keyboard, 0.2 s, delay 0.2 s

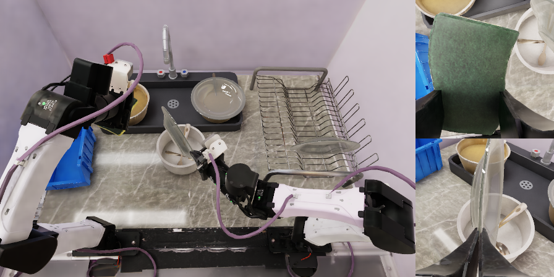R -27 629 331, -68 2 74, 73 -7 68, 4. L -231 537 393, 1 72 69, 97 17 -19, 53. Camera 860, 2 86 52, 100 -2 0

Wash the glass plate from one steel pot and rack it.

R> k10 e1 j10 x4 L> d30 r2 w3 l1 x22
